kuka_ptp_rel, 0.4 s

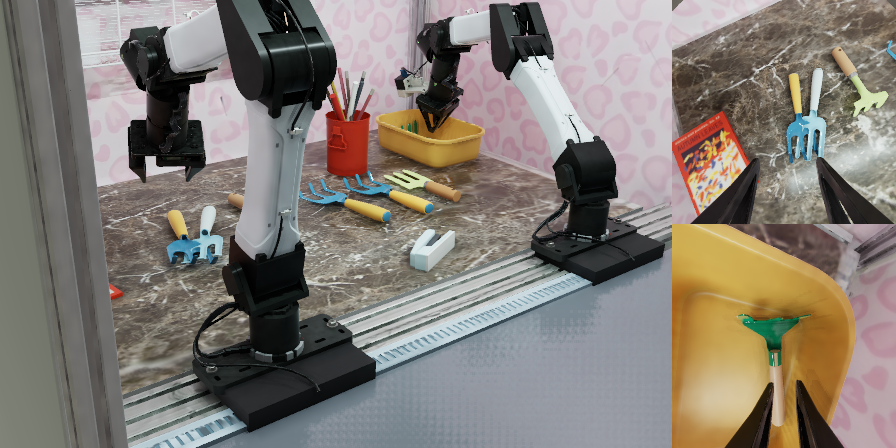R joints -15 144 129 -53 6 -31, 553 -473 57, 34 -19 -92, 21 -94 27, 25. L joints 1 78 56 -37 9 21, 340 284 154, 52 -15 -84, -37 -93 -6, 58. Camera -725 739 562, 74 -54 -40, -59 -81 1

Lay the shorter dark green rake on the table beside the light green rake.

R: PTP_REL {A1 0.00, A2 0.49, A3 -0.64, A4 1.32, A5 0.04, A6 -0.09}
R: GRIP(23.3)
L: GRIP(58.3)
